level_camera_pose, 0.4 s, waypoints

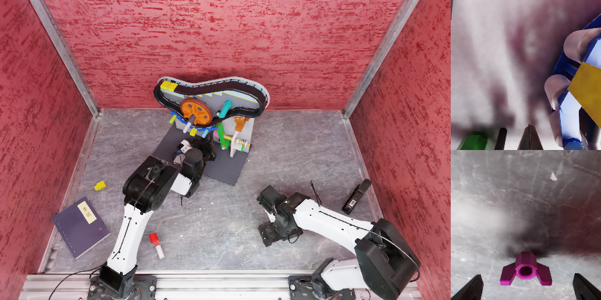R 200 923 287, 0 100 0, 95 0 32, 84. L -35 860 664, 29 0 96, -33 -94 10, 0. Camera 962, 2 82 57, 100 -3 0
R550731322500600500595500532084 L491715416529500596467406510000

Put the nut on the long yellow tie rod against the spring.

R549734322500600499595501531084 L491715416530501595467406511000
